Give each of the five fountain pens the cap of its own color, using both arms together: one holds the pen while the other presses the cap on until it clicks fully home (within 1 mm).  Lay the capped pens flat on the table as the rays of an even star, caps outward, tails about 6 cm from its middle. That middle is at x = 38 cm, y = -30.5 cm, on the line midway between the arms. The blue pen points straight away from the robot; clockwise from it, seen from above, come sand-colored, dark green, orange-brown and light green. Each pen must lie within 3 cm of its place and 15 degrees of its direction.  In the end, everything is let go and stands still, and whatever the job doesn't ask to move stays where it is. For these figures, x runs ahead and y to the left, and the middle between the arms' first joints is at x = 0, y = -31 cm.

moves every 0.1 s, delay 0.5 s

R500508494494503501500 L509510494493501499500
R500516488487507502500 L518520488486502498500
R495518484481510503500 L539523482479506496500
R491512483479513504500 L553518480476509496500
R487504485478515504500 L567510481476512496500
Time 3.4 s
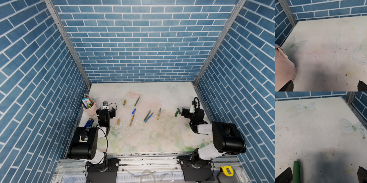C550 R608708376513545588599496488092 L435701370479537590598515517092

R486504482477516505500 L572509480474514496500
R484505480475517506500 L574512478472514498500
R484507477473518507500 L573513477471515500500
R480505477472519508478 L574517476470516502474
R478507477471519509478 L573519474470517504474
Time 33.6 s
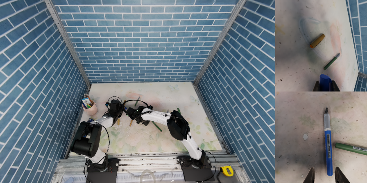C550 R517719354532587538579497439028 L468703376520561577539423551016

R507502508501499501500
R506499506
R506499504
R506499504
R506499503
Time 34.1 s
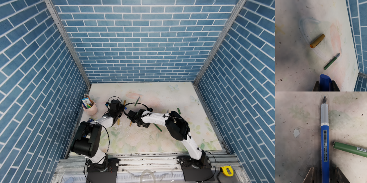C550 R518725353531587538581497441028 L468703376520561577539423551016

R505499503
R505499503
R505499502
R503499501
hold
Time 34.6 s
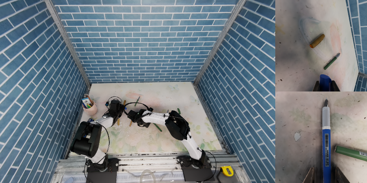C550 R518725354531587539581497442028 L468703376520561577539423551016

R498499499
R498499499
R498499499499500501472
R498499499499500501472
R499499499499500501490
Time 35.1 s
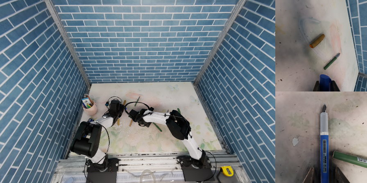C550 R520725355531586540581498442028 L468703376520561577539423551016

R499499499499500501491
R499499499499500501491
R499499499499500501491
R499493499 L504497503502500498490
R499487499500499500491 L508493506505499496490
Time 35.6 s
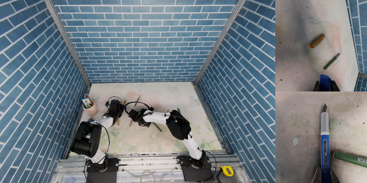C550 R520725355530587540582498442010 L468703376520561577539423551016

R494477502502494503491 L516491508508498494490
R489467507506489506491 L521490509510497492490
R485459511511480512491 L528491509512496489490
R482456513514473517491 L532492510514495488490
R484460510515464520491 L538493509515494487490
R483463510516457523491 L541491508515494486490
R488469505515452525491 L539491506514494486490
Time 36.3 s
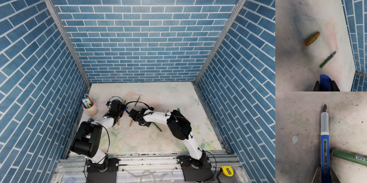C550 R519722355527588539584498445010 L473701377523556580538419545016

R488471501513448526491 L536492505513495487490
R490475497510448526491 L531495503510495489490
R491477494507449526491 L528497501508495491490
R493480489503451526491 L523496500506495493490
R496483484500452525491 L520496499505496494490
